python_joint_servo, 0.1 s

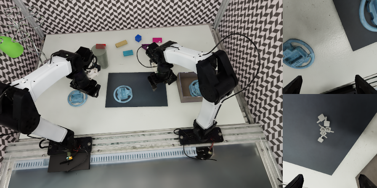R joints 31 99 71 -63 -3 10, 252 -147 75, -7 1 -100, 34 -94 -3, 81. L joints -24 85 63 -68 -1 7, 228 207 107, -1 0 -100, -51 -86 1, 83. Camera -182 -31 836, 46 -1 -89, -7 -100 -2
right.servo_j([0.538, 1.731, 1.241, -1.103, -0.044, 0.181])
right.gripper.move(0.081)
left.servo_j([-0.418, 1.483, 1.104, -1.182, -0.012, 0.122])
left.gripper.move(0.083)

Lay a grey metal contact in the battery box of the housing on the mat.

right.servo_j([0.603, 1.827, 1.326, -1.048, -0.011, 0.658])
right.gripper.move(0.082)
left.servo_j([-0.236, 1.351, 1.046, -1.253, -0.018, -0.057])
